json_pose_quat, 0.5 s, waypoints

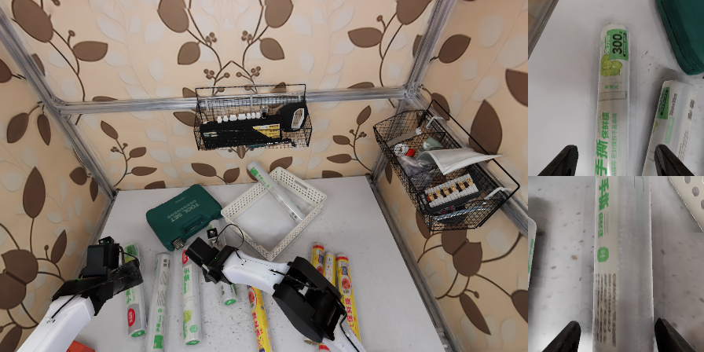R 362 77 34, 50 10 -86, 22 -97 2, 65. L 308 342 119, 53 19 -83, 35 -94 0, 65. Camera -55 -57 869, 70 -3 -72, -7 -100 -2
{"right": {"position": [0.362, 0.077, 0.034], "rotation": [0.023, -0.958, -0.111, -0.265], "gripper": 0.065}, "left": {"position": [0.308, 0.342, 0.119], "rotation": [0.050, -0.941, -0.170, -0.290], "gripper": 0.065}}

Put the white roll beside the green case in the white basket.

{"right": {"position": [0.362, 0.075, 0.017], "rotation": [0.017, -0.961, -0.114, -0.250], "gripper": 0.066}, "left": {"rotation": [0.049, -0.941, -0.170, -0.290]}}
